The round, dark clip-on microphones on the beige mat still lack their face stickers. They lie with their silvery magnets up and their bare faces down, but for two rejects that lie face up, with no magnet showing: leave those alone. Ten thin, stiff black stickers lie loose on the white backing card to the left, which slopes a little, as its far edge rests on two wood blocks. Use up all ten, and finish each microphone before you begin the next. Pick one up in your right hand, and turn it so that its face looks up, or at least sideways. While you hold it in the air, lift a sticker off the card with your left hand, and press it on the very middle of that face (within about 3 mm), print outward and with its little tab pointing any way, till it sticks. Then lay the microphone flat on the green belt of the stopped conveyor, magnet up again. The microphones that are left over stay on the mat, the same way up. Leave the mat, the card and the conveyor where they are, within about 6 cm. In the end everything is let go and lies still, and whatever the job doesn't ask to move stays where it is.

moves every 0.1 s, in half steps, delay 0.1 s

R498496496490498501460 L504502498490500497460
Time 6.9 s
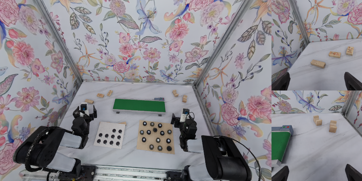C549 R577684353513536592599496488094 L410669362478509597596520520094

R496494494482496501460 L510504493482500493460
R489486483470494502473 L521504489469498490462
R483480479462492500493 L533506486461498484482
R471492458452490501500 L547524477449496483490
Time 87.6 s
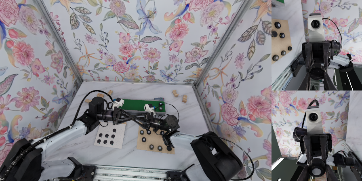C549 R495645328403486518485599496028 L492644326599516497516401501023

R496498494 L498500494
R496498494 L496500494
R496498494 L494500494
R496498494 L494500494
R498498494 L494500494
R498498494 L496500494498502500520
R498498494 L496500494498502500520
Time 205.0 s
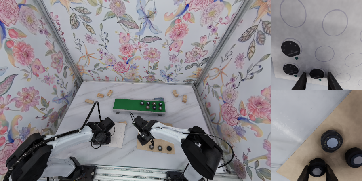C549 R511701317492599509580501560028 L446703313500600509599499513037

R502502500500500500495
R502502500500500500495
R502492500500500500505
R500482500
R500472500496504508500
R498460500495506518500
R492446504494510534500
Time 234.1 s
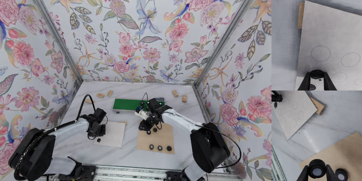C549 R505682329441581495557546568029 L436702325502600509599496514023

R479424485477524553500 L492496495
R477420489479522555500 L492490495
R477418491479522555500 L492478493
R476418493479522555500 L492468493
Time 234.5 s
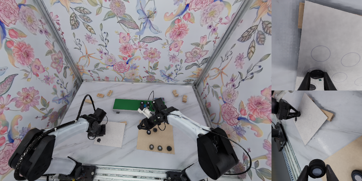C549 R503674328424565495552565555029 L436702325502600509599497514023

R476416493479522555500 L496452492500502494500
R478414495479520557500 L502438498501504482500
R478412497479520557500 L516420507506506466500
R478410501479520557500 L529410508507508453500
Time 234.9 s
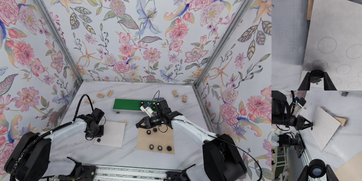C549 R500667327412548498543580541029 L434699322503600507599496514023

R478408501481520555500 L547398507509512443500
R480402501481520555500 L558388504508514439500
R482406501483518553500 L570384504508516441500
R484410501485518551500 L576384503508516441500
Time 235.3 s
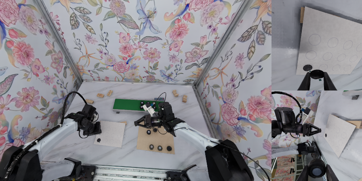C549 R498660327404528504528593523029 L437687323526596510596473512023

R486420499493514543500 L566400500507514451500
R490424497493514543500 L566402500507512451500
R494430500493516543500 L570396502509512449500
R496442500494516536500 L564402506509510453500
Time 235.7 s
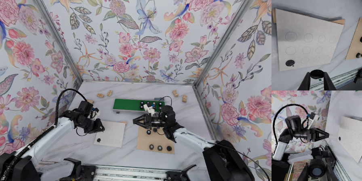C549 R496654327401511509512599510029 L445678323545589509589454507023

R498450504492518535500 L569396508511512451500
R500452504490520537500 L575392507511512449500
R502456504492518533500 L568398506511510453500
R504458504492518531500 L575394507511510449500
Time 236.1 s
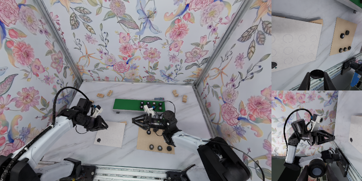C549 R494651326401500515500600500029 L453669324560579508579439504023

R506454504496518528500 L583388509511512447500
R508460502497516524500 L577390511513510449500
R508468502501512518500 L581386513513510447500
R508472502505510514500 L579388513511510447500
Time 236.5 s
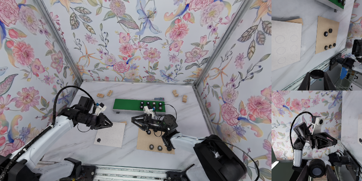C549 R493648327402492520491599493029 L462662324573568506568426502023

R508474500507510512500 L577392511511512449500
R506478500509508509500 L571396512509512447500
R508478498509508509500 L565404510509512449500
R508480498508506507500 L559412508507512451500
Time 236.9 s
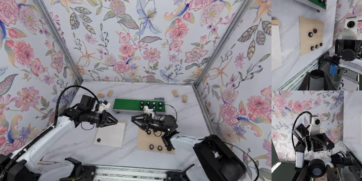C549 R493647327403491521489599492029 L470654326584554505554416501023

R508480498508506507500 L548426501505512458500
R508480498508506507500 L540436498501512458500
R508480498508506507500 L536442496502512460500
R506480498508506507500 L534442496501514458500
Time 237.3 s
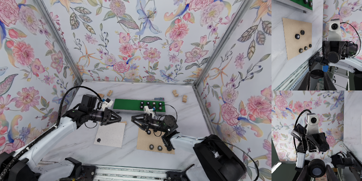C549 R494647327403490523488599492029 L476649327592539503538408502023

R504480496508504505500 L530442494504514462500
R504482496506502506500 L528440494504514462500
R504486498506502504500 L528440492504514462500
R502490498 L525444490506514468500
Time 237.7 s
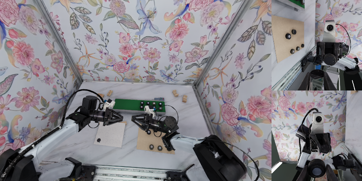C549 R494645327404487524485599496029 L479648327596526501526404506023

R500496500 L521446491509514475500
R500498500 L515446491513512481500
L511450491513512485500
L509456489511512487500
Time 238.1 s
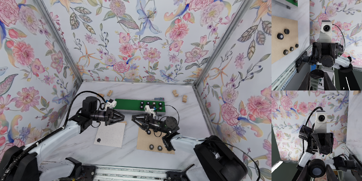C549 R494644327404486524485599497029 L481647328598520500520402507023

L509460487509512489500
L507462488509510489500
L507464490509508491500
L504468496510506493500
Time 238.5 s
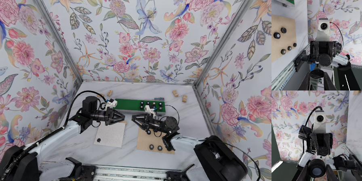C549 R494644327404486524485599497029 L482645327598518497518402506023

L502474498508504496500
L500478500508502496500
L500486500506500498500
L500492500
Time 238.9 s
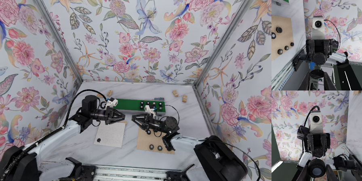C549 R494644327404486524485599497029 L482642326599515495516401502023

hold
hold
hold
hold
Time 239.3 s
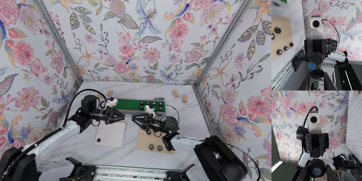C549 R494645327404486524485599497029 L482642326599515495515401501023

hold
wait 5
L508504500
L516506499
L514506499
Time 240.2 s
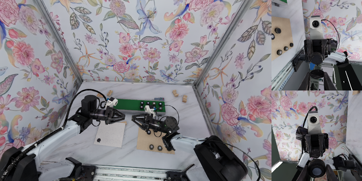C549 R494645327404486524485599496029 L483642326599515495516401501023

L514506503
L514510505
L516512505
L514514505
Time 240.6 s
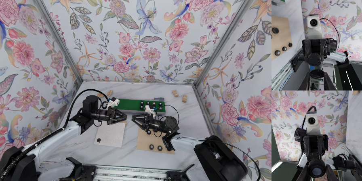C549 R494645327404486524485599496029 L485641325599515495515401500023

L512518507
L514518507
L512518507
L508518507
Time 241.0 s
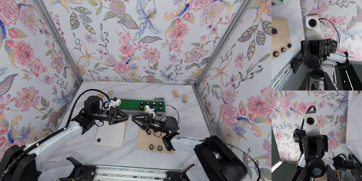C549 R494645327404486524485599496029 L488641325599515495515401500023

L504516508
L502516506
L502516506
L500516506
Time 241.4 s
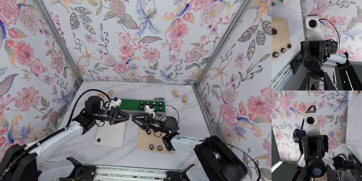C549 R494645327404486524485599496029 L488641325599515496515401500023

L500516504
L500512502
L498510500
L498508498
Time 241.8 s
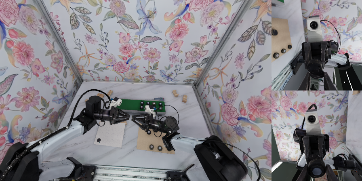C549 R494645327404486524485599496029 L489642326599515496515401500023

L498508498
L498506498
L498504498
hold
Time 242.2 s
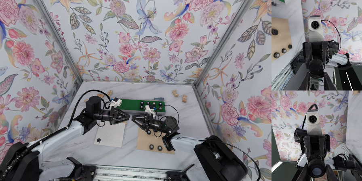C549 R494645327404486524485599496029 L488643326599515496515401501023

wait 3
L502500500
L504500500
L506500500
L508500500
L512500499
L514500501
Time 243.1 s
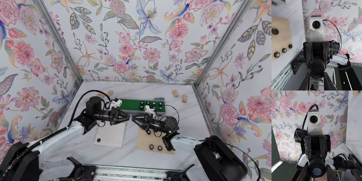C549 R494645327404486524485599496029 L489643326599516496516401502023

L516500501
L518500503
L522500501
L526500502
